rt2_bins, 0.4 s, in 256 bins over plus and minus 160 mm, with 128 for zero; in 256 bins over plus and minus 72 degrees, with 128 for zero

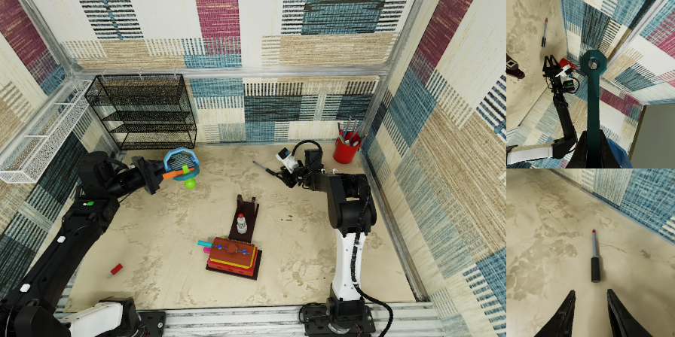R 525 -182 63, 58 61 -54, 74 -67 3, 36. L 349 162 339, 62 -77 -16, 46 19 87, 10. Camera -122 -65 881, 63 0 -77, -3 -100 -2

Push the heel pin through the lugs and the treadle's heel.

0 138 132 118 128 128 127 155 128 127 126 128 129 128 255
